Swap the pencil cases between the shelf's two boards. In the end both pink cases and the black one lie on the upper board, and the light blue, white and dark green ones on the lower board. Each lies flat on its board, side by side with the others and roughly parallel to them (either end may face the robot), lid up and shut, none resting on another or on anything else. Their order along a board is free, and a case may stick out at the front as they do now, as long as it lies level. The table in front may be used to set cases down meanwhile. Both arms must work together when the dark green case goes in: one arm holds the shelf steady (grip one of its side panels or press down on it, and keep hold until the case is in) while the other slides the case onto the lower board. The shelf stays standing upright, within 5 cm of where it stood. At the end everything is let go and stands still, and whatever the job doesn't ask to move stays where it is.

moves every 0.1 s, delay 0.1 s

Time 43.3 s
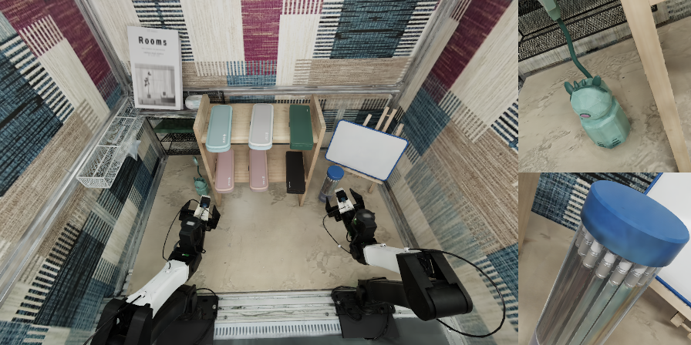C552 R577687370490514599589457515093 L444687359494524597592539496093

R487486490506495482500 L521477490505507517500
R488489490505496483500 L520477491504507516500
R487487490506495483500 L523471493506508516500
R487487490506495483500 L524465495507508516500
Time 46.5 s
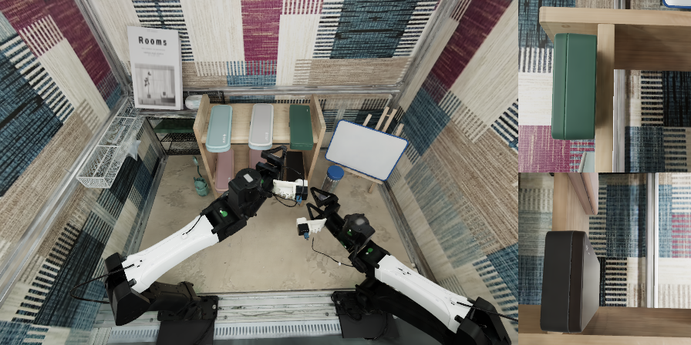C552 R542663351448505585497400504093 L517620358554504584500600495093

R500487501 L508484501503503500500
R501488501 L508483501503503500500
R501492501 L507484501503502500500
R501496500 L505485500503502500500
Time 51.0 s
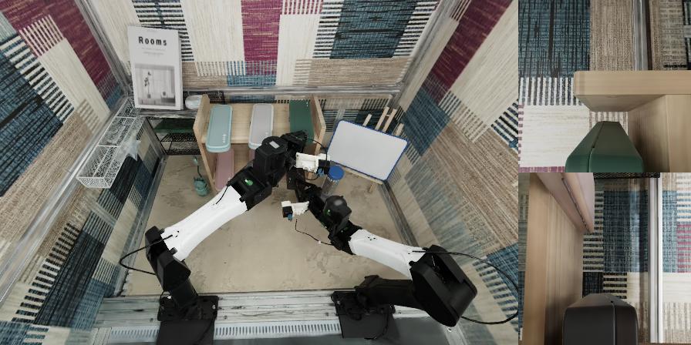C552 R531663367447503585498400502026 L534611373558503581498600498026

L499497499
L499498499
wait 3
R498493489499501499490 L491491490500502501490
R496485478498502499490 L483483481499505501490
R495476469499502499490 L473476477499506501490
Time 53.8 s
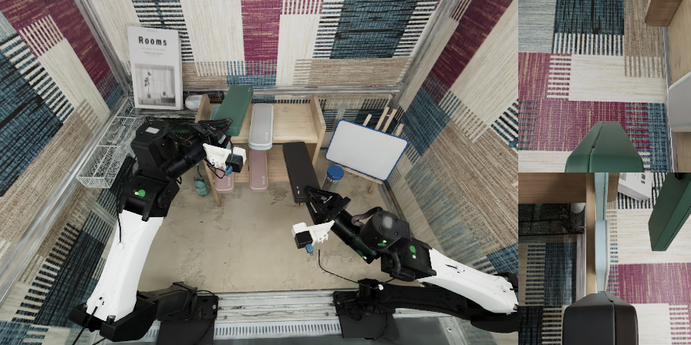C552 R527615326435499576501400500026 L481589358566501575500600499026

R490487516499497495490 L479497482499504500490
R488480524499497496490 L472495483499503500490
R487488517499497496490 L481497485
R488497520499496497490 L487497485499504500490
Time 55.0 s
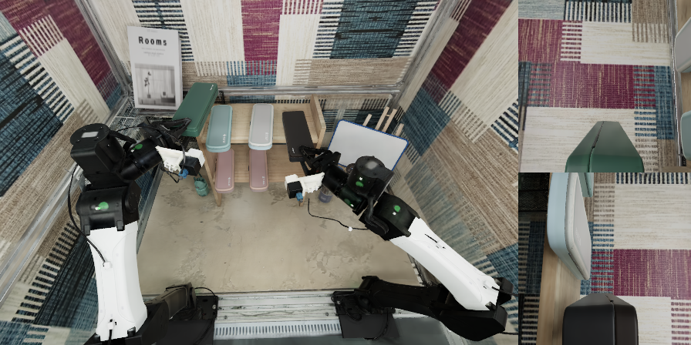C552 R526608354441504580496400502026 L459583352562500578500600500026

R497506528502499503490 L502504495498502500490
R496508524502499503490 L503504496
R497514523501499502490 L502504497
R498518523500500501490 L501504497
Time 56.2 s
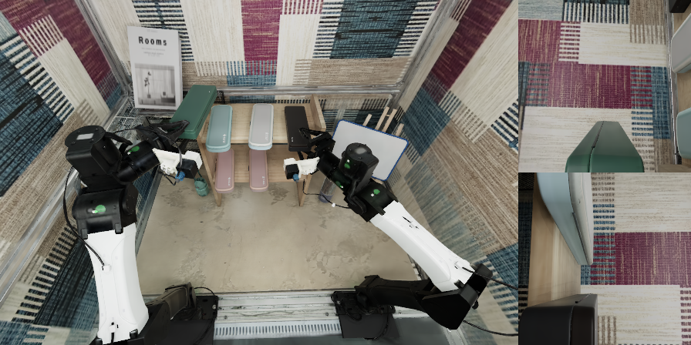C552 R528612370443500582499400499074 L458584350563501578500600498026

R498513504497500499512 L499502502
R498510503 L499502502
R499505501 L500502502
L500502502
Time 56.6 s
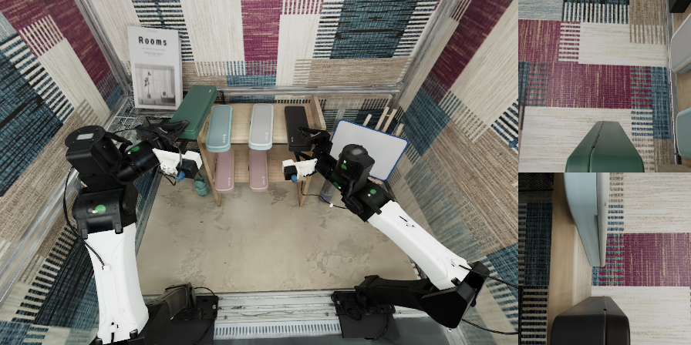C552 R527615371443502582498400501092 L458584350563501578500600498026

R493504496500506500500
R486508493499512499500
R475505486499511499500
R475500485500510499500
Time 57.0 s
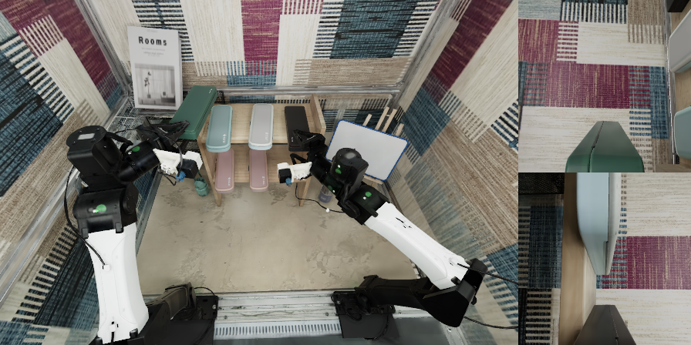C552 R522617368445503583498400502092 L458584351563502578500600498026

R481494488501509500500
R492488493502509501500
R495481493503507502500
R496479493503505503500
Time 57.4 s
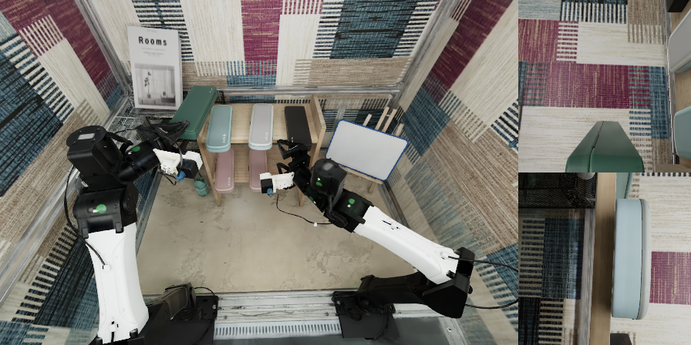C552 R512620362448506585495400504092 L458584351563502578500600498026

R494480492503503502500
R493484493502502502500
R495486495
R496487495502501501500
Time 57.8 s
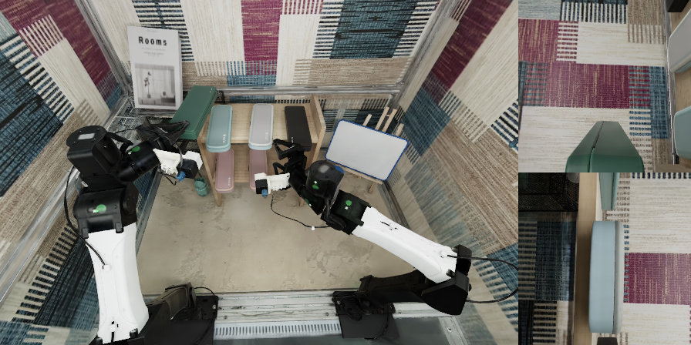C552 R509617360448504586497400503092 L458584351563502578500600498026

R497487495
R497487495
R496487495
R497488496
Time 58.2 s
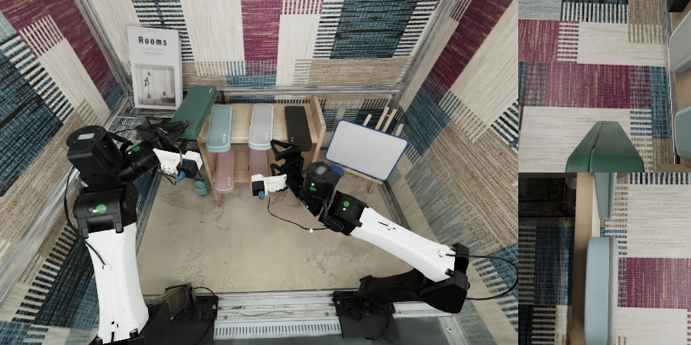C552 R507616358448504585497400502092 L458584351563501578500600498026

R500489498
R502489499
R503489500
R503489499
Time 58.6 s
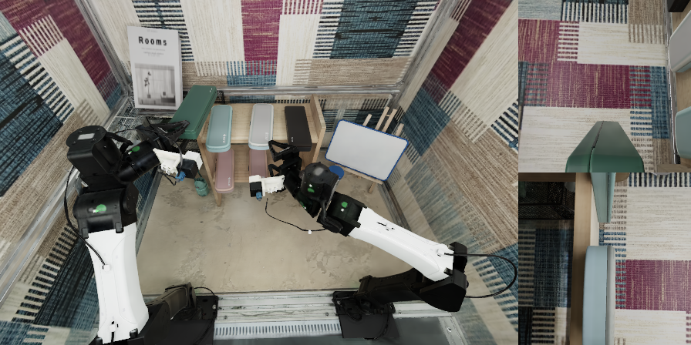C552 R506616358448503585497400502092 L458584351563501578500600498026

R503490499
R502490499
R502492499
R502496500
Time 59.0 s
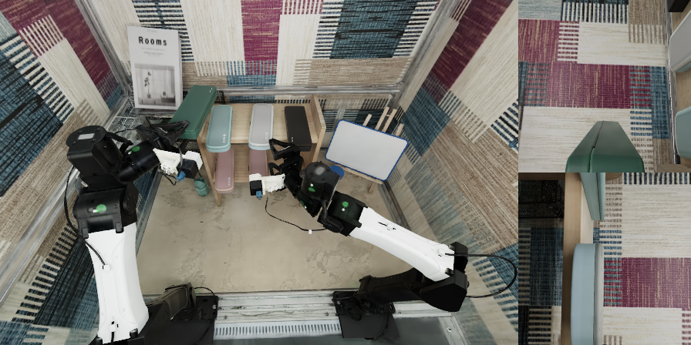C552 R506614357449502586498400501092 L458584351563501578500600498026

hold
R500502500
hold
hold
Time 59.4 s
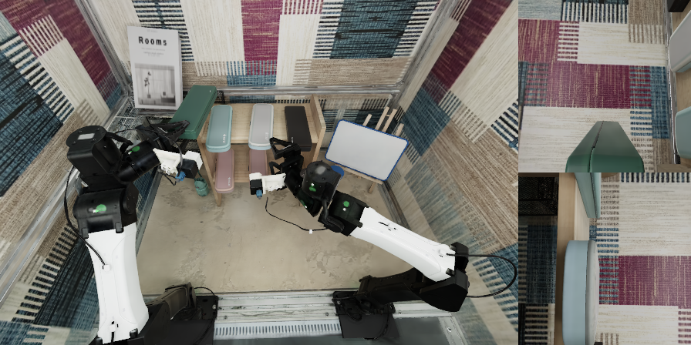C552 R507613357449502586498400501092 L458584351563501578500600498026

hold
hold
R492501510500498501500
R485502519500497501500
R481503528
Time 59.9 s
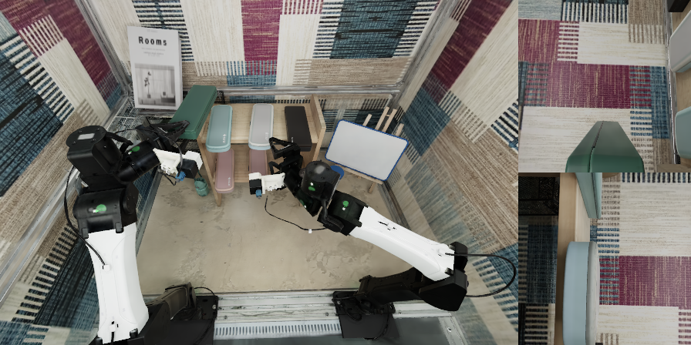C552 R505613358449502586497400501092 L458584351563501578500600498026

R481503531
R488498520501498502500
R490494516502497503500
R491492514502497504500
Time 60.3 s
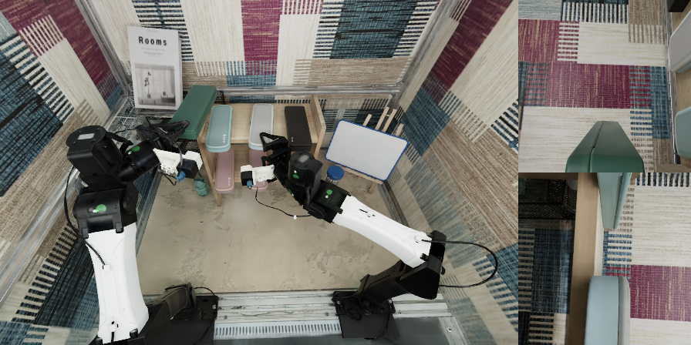C552 R500617367450506586494400503092 L458584351563501578500600498026

R493492512502498504500
R494496513501499503500
R494498512
R496496509501498503500
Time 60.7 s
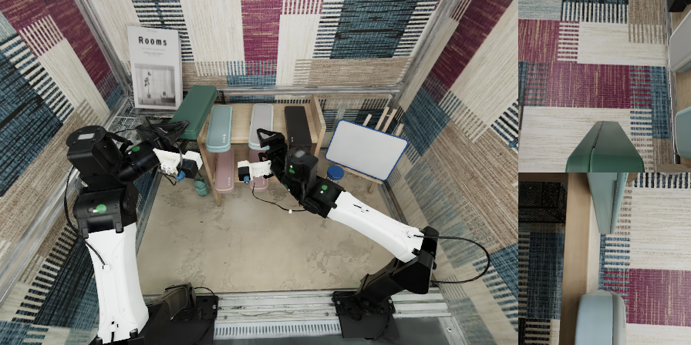C552 R498616371449505586495400502092 L458584351563501578500600498026

R498496506501498503460
R499496502501498503460
R499495501501498503460
R499495501501499503460
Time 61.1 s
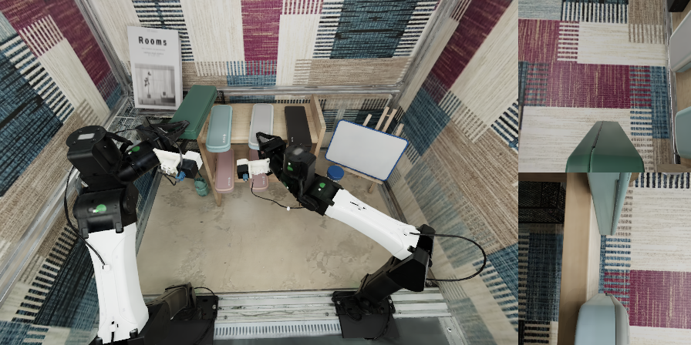C552 R497617372449505586495400503049 L458584351563501578500600498026

R499495502501499503460
R499496502501499503475
R500497502501499502482
R500496501501499502482
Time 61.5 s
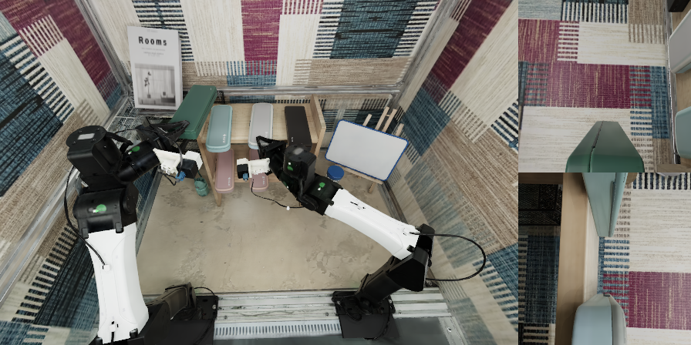C552 R497616373448504586496400502019 L458584351563501578500600498026

R500497500501500501482
R500488499
R500480499
R501482499
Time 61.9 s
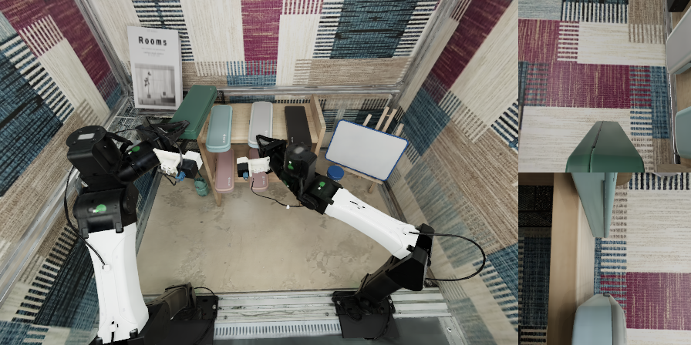C552 R497614373448502585498400501019 L458584351563501578500600498026

R502492498
R501505499498500497490
R500510499497500496490
R500508499497500497490
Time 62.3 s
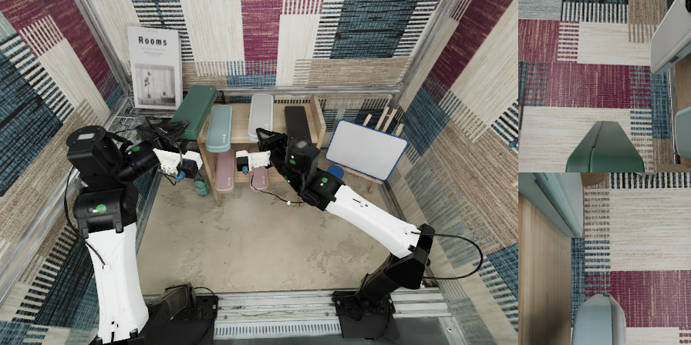C552 R497609373448499585500400499019 L458584351563501578500600498026

R500506499498500498490
R501503500
hold
hold
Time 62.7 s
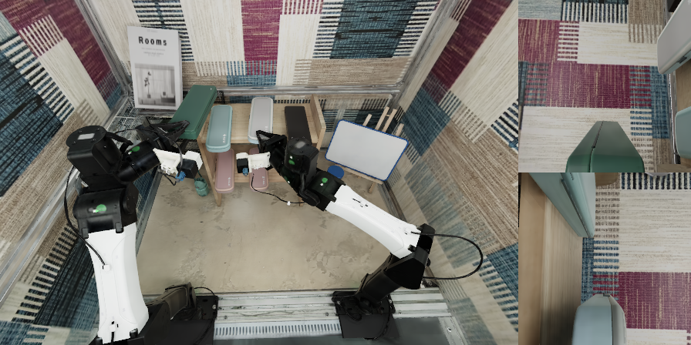C552 R497611373448503585498400502019 L458584351563501578500600498026

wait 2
R504495486500501500490
R507490471
R508491473
R511487465
R514487463501501501490
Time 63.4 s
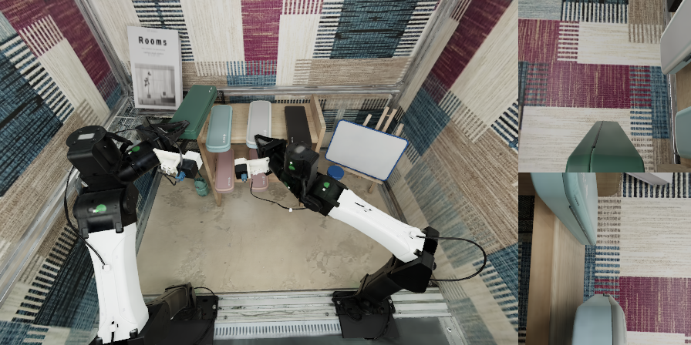C552 R496610367447503584497400502019 L458584351563501578500600498026

R514491459
R512494454500500499490
R513496455500500499490
R515499457
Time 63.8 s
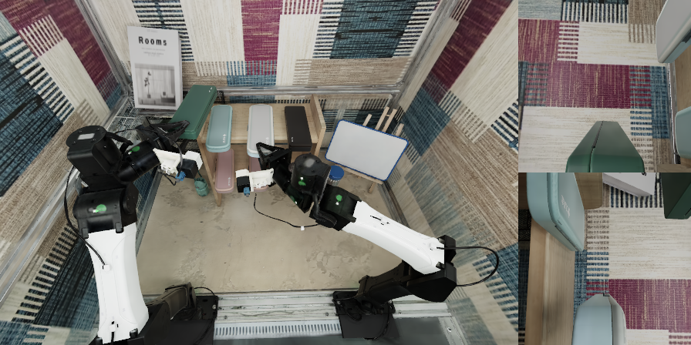C552 R498606353444502583498400501019 L458584351563501578500600498026

R513501472
R513504472500502498490
R513508470500501498490
R513510462501500498490
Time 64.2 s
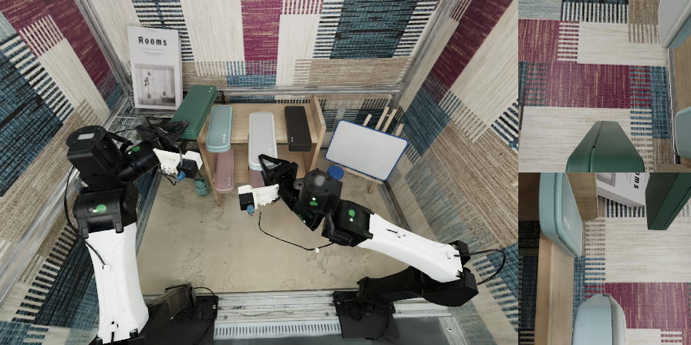C552 R499605341442502582499400501019 L458584351563501578500600498026

R511505470
R511508474501500500490
R511514474501499501490
R510522468501497501490
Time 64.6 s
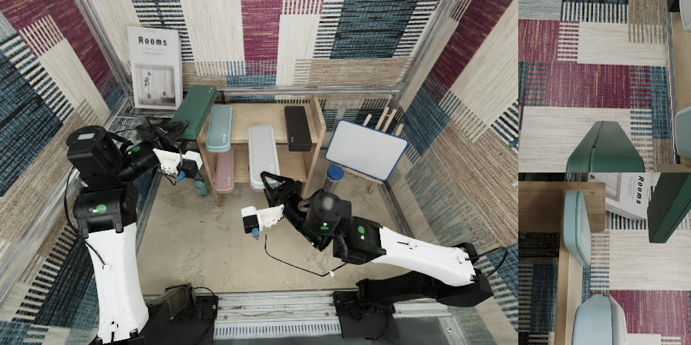C552 R500608330439502579497400501019 L458584351563501578500600498026

R507514475501497502490
R508516486501498503490
R509523493501499504490
R510535492501498503490
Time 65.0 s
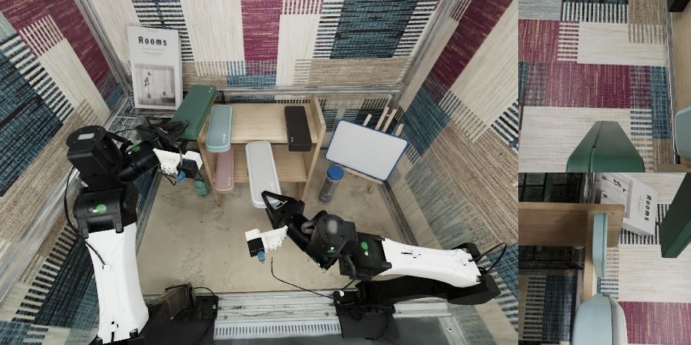C552 R501616321434503575496400501019 L458584351563501578500600498026

R510537501501498503490
R510532509501498504490
R510527514502498505490
R511522521502499506490
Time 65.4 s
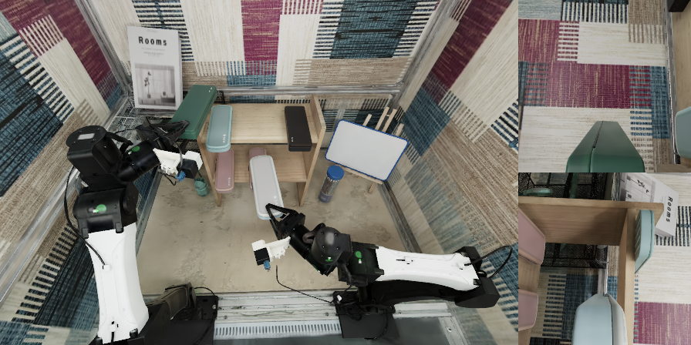C552 R504631323434506575493400501019 L458584351563501578500600498026

R511519524502499506490
R511518526502499506490
R507508516502497506490
R507508515502497505490
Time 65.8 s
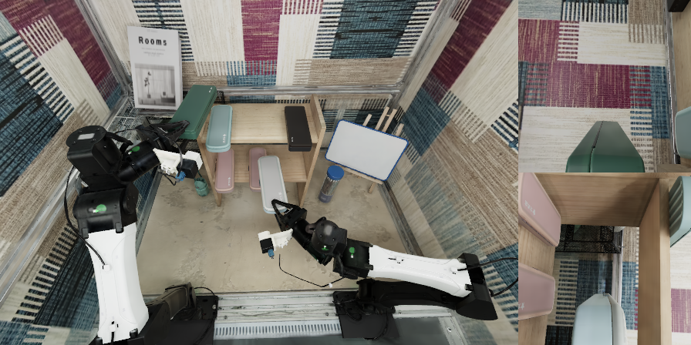C552 R509642333437506577494400502019 L458584351563501578500600498026

R508508519503497506490
R511515526503499505490
R508512519502499504490
R505512518502498503490
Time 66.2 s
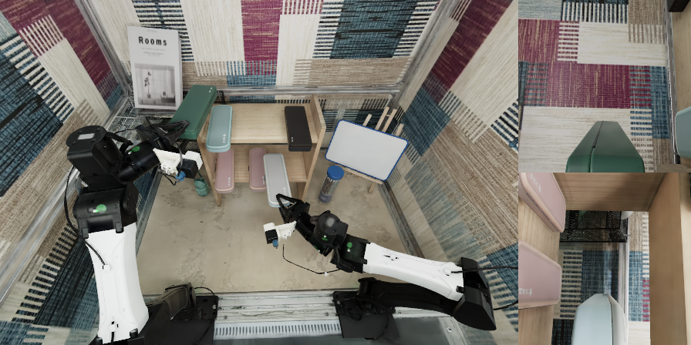C552 R513647341438504579496400502019 L458584351563501578500600498026

R506513520502498503490
R510520527502499503490
R509517521
R507516518502498502490
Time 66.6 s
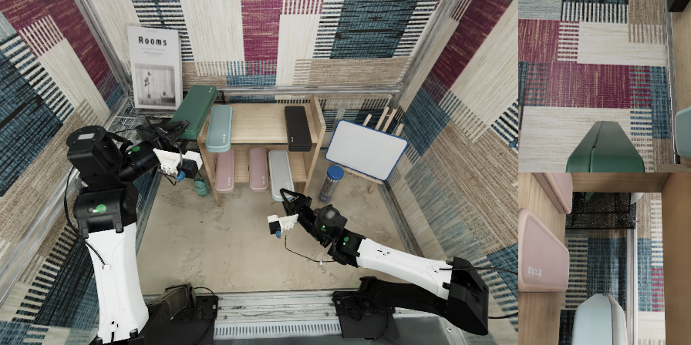C552 R517653350440504580497400502019 L458584351563501578500600498026

R508513520503498503490
R509515523503498503490
R513522528502500502490
R511522525502499502490
